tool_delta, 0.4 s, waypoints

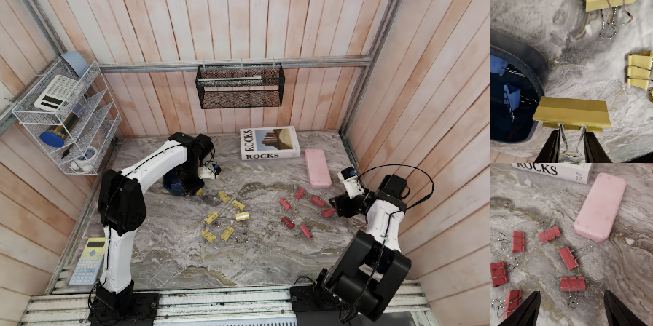R 315 722 434, -28 71 65, 93 2 38, 62. L -214 756 491, -15 99 -2, 51 6 -86, 22. Camera 857, -1 77 64, 100 2 0

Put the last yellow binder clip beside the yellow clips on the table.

R500500500500500500499 L510528524503502465485
